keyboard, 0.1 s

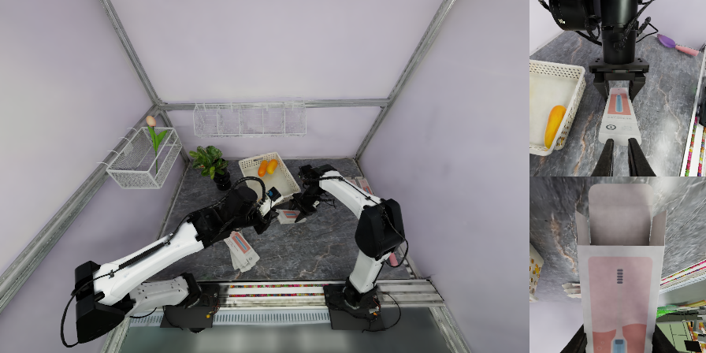R 122 656 320, -47 84 -29, 49 -3 -87, 48. L 31 534 270, 72 57 40, 49 -1 -87, 11. Camera 791, 0 77 64, 100 0 0

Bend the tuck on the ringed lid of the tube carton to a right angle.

R> x11 L> d2 f6 w1 j1 x1
